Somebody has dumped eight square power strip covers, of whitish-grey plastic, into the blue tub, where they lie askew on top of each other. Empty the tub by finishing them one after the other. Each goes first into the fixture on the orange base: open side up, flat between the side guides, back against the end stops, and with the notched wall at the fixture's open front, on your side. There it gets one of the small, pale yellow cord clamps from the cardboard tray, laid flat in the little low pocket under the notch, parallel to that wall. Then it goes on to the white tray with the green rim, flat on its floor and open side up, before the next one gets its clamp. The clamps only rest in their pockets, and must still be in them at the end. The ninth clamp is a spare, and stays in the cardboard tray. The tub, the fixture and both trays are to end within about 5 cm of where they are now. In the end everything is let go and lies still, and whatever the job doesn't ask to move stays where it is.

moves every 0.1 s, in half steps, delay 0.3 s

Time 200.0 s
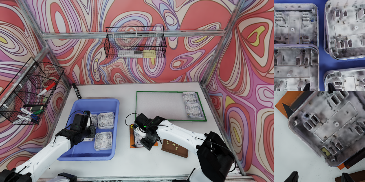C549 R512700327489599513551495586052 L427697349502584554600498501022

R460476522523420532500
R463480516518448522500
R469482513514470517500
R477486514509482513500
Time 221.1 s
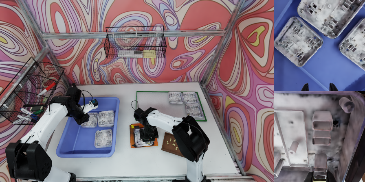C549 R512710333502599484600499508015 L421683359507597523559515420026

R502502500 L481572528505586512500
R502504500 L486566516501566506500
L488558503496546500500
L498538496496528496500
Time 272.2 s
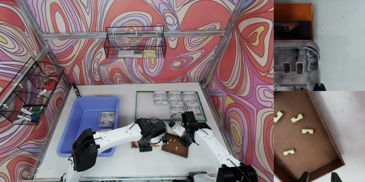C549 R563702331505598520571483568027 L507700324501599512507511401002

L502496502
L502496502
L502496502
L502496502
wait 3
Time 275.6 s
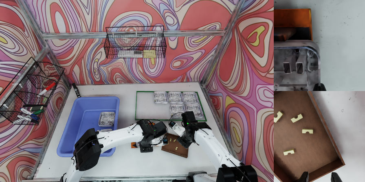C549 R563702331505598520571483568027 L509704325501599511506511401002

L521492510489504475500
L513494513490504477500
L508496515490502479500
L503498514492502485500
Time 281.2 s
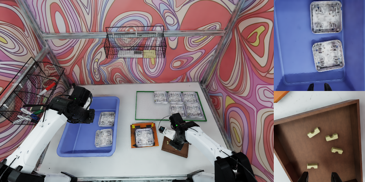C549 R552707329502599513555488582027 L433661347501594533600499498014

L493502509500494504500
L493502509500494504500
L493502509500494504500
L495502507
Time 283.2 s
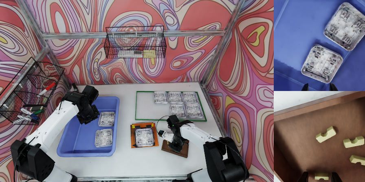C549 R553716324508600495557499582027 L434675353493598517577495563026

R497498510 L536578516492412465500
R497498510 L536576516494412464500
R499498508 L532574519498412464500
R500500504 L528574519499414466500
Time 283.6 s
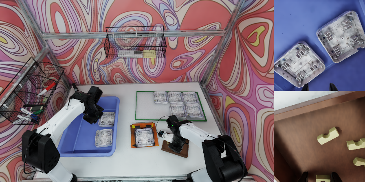C549 R553716324508600495558499582027 L439685357500599514544487589026

L518572502495434474500
L511568489492452483500
L508548483491472489500
L507530485493484493500
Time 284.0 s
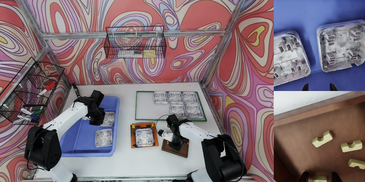C549 R553716325508600496558499581027 L442695360508598516503483599026

L507518489495492494500
L505516485494496497500
L504518479492500497500
L502518480492500499500
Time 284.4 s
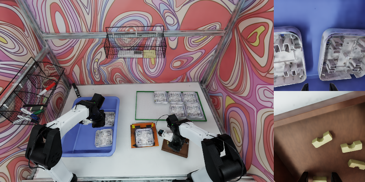C549 R553716325508600496558499581027 L443699360509598517490483598026

L502514482492502499500
L503508488
L503504492
L501504492
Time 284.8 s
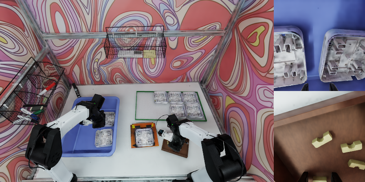C549 R553716325508600496558499581027 L443700359510598516489485598026

L499504494
L500502496
hold
hold
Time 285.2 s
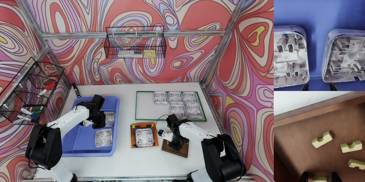C549 R553716325508600496558499581027 L443701358511598515489486598026

hold
hold
hold
R500502498498500500493
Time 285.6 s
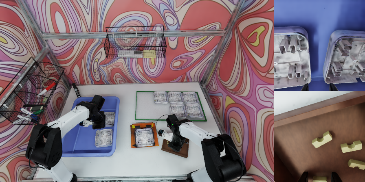C549 R553716325508600496558499581027 L443701358510599514489488599026

R502506496496500498493
R502506496496500498491
R502504498498500498494
R502504496
R502504496
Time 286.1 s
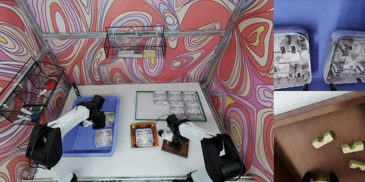C549 R553716325508600494558500581019 L443701358510599513489488599026

R502504496
R502504496
R500504496498500500494
R500504496498500500494
R502504496498500500495
R502504496500500500506
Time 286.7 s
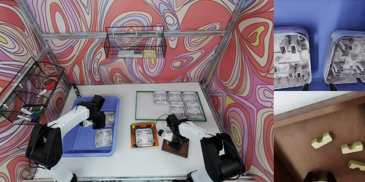C549 R553716325508599494558500581015 L443701358510599513489488599026

R502504496
R498484502508502503500
R499464508519504504500
R491436513527516507500
R484412520531526509500
R457418516519548506500
R433430517505566506500
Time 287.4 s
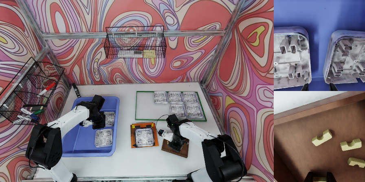C549 R553713326507600500560496580015 L443701358510599514489488599026

R403454518495580507500
R389472515487592509500
R377484515485594512500
R371486515486594516500
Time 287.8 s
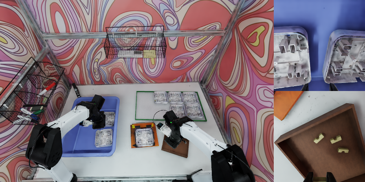C549 R543703330505600505577493564015 L443701358510599514489487599026

R375488517487586515500
R379490516489578515500
R413504511491550509500
R442516506490526503500
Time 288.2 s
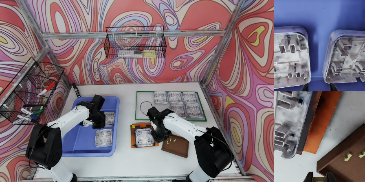C549 R524703333502600496596500528015 L443701358510599514489487599026

R472510503494512501500
R481498506498506502500
R483486508503504506500
R483482508505502506500
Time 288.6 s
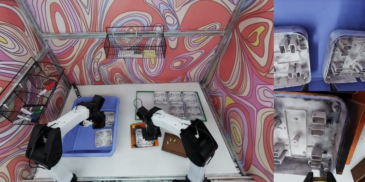C549 R515707334501599489600500510015 L443701358510599514489487599026

R485484508505500506500
R485484508505500506500
R488486505503500506500
R492490503
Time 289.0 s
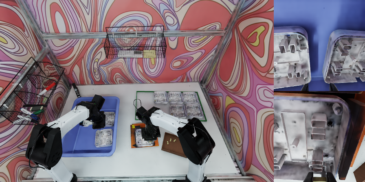C549 R514707334500599489600501508015 L443701358510599514489487599026

R496492500
R498494500
R500494500
R500496500
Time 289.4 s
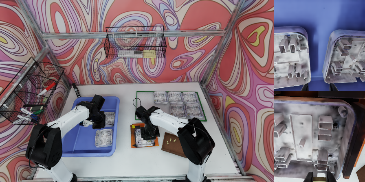C549 R513706334498599489600502508015 L443701358510599514489487599026

R500496500
R502504496500500498500
R505512491498502496500
R507518487495502494500
R509526485493502493500
R511530485491502491500
R513534485489502491500
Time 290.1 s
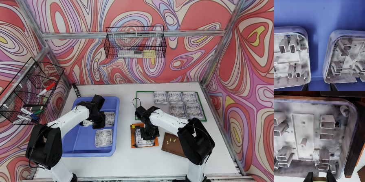C549 R512706334498599489600502508015 L443701358510599514489487599026

R515534486489502491500
R513532487491500491500
R513528487491500493500
R513526487491500493500
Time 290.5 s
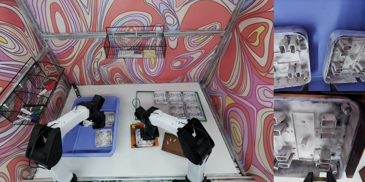C549 R512707334499599488600502507015 L443701358510599514489487599026

R513526487491500493500
R513526487491500493500
R511522489493500495500
R508512495
R502504500
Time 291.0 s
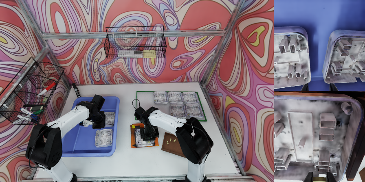C549 R513709333501599486600500507015 L443701358510599514489487599026

hold
hold
hold
R498500504
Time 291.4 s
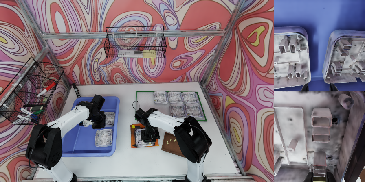C549 R514710332502599484600499507015 L443701358510599514489487599026

R498500504
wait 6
R498498502500500500514
R500498500500500500505
R500498502
hold
R496478504507500505500
R493458509513500511500
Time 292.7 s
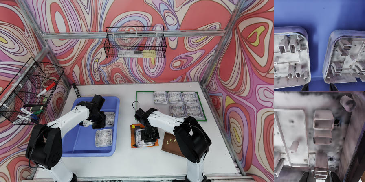C549 R514711332502599484600499507021 L443701358510599514489487599026

R489442511519486512500
R487432511526472513500
R487442507529440509532
R484458502532412503532
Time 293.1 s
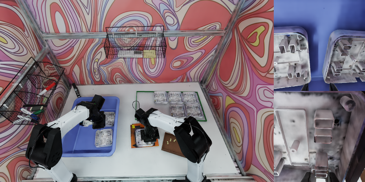C549 R513708332500599487600501508021 L443701358510599514489487599026

R484468500536392500516
R488476501540382500500
R490478503541378506500
R487476507541374510500
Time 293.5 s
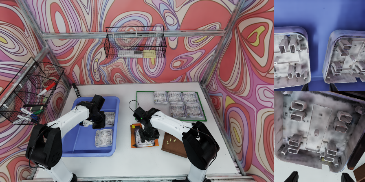C549 R510702332498600497594503534052 L443701358510599514489487599026

R481474510540372518500
R475474509538370522500
R472476505535380525500
R468476503529390527500
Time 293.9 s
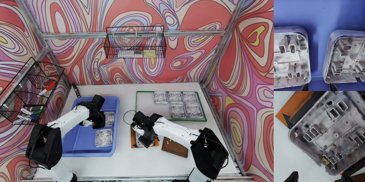C549 R510700330492599510554496584052 L443701358510599514489487599026

R474480505520424522500
R478482504514452517500
R484486502509472513500
R490486501507484511500
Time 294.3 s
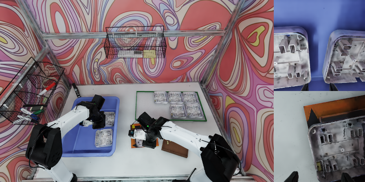C549 R508699330477596512505488599052 L443701358510599514489487599026

R492488501505492510500
R494488499505496508500
R496490498503498508500
R496494500
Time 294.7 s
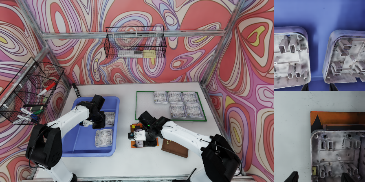C549 R507698330473595512495486599052 L443701358510599514489487599026

hold
hold
hold
hold
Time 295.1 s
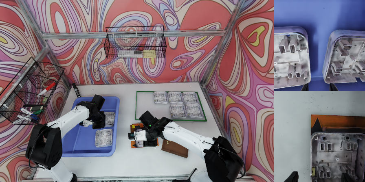C549 R506697330469594513494485599052 L443701358510599514489487599026

hold
R502520498494500499490
R502540496488500499490
R501560494481498496495
R501574490477498492500
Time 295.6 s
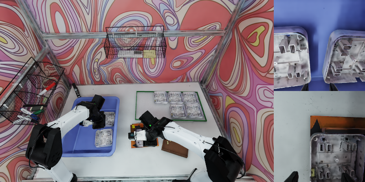C549 R506697330469594513494485599048 L443701358510599514489487599026

R503572488479498490500
R505566485481498488500
R505552487485498489500
R507542489487498489500
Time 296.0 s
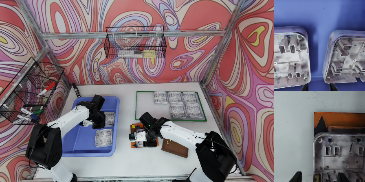C549 R507706329472596504494495600043 L443701358510599514489487599026

R505526491491498493460
R503516494493498495460
R502512496496498496480
R502510496
